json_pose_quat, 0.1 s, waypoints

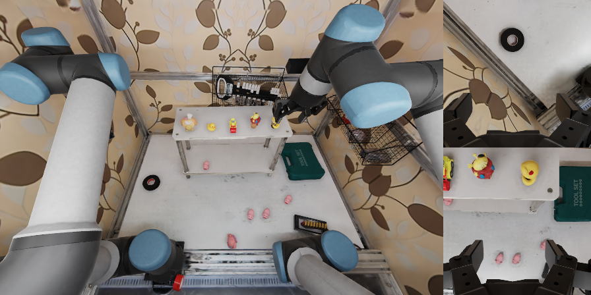R 300 -132 514, 30 3 -95, 8 -100 0, 64. L 322 483 439, -1 0 -100, -68 -73 1, 85. Camera -132 81 880, 65 -1 -76, 0 -100 1
{"right": {"position": [0.300, -0.132, 0.514], "rotation": [0.007, -0.988, -0.037, -0.152], "gripper": 0.064}, "left": {"position": [0.322, 0.483, 0.439], "rotation": [0.003, 0.930, -0.367, -0.005], "gripper": 0.085}}

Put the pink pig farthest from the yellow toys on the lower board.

{"right": {"position": [0.338, -0.106, 0.379], "rotation": [-0.028, -0.987, 0.078, -0.140]}, "left": {"position": [0.322, 0.482, 0.439]}}
